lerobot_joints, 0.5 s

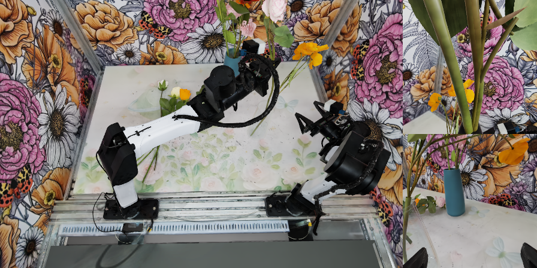R joints -41 88 20 66 -73 0, 318 -368 185, 85 53 0, 53 -85 -1, 95. L joints -57 104 91 26 1 -11, 305 -179 442, 51 -83 22, -86 -48 17, 1. Camera -160 22 888, 48 1 -88, -1 -100 -2
{"right_j1.pos": -40.9, "right_j2.pos": 87.7, "right_j3.pos": 20.2, "right_j4.pos": 66.4, "right_j5.pos": -72.6, "right_j6.pos": -0.2, "right_grip.pos": 100, "left_j1.pos": -56.8, "left_j2.pos": 103.5, "left_j3.pos": 90.9, "left_j4.pos": 25.8, "left_j5.pos": 1.2, "left_j6.pos": -10.9, "left_grip.pos": 1}

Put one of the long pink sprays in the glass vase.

{"right_j1.pos": -40.9, "right_j2.pos": 87.7, "right_j3.pos": 20.2, "right_j4.pos": 66.4, "right_j5.pos": -72.6, "right_j6.pos": -0.2, "right_grip.pos": 99, "left_j1.pos": -56.4, "left_j2.pos": 111.8, "left_j3.pos": 97.9, "left_j4.pos": 18.6, "left_j5.pos": 2.3, "left_j6.pos": -8.3, "left_grip.pos": 0}
